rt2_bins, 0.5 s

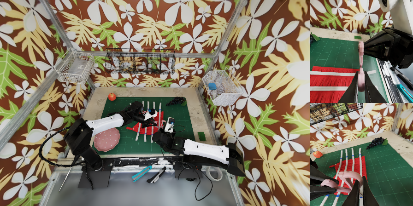R 215 -155 182, 93 -3 -37, -12 -97 -23, 9. L 223 -86 176, -15 -89 -44, -98 7 19, 9. Camera -119 -60 880, 60 -3 -80, -2 -100 2

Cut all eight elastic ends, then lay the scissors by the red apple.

0 127 135 130 104 130 138 255 125 111 131 150 127 124 255
